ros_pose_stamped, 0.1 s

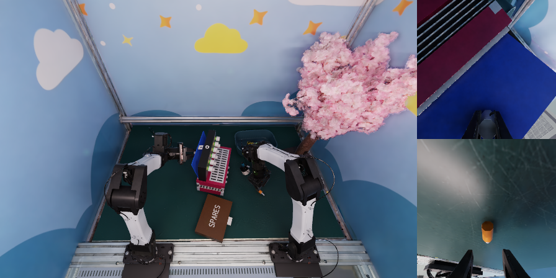R 281 -210 44, -27 -23 -93, 65 -76 0, 35. L 401 113 173, 20 -96 -21, 74 1 67, 16. Camera -131 65 903, 65 -1 -76, -1 -100 1
right_pose: {position: {x: 0.2813, y: -0.2098, z: 0.0438}, orientation: {x: 0.923, y: 0.341, z: -0.170, w: 0.061}}
right_gripper: {position: 0.0350}
left_pose: {position: {x: 0.4010, y: 0.1130, z: 0.1727}, orientation: {x: 0.679, y: 0.382, z: -0.188, w: 0.599}}
left_gripper: {position: 0.0160}

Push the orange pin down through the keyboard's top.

right_pose: {position: {x: 0.2820, y: -0.2081, z: 0.0286}, orientation: {x: 0.925, y: 0.338, z: -0.167, w: 0.056}}
right_gripper: {position: 0.0336}
left_pose: {position: {x: 0.3996, y: 0.1071, z: 0.1751}, orientation: {x: 0.711, y: 0.383, z: -0.146, w: 0.571}}
left_gripper: {position: 0.0000}
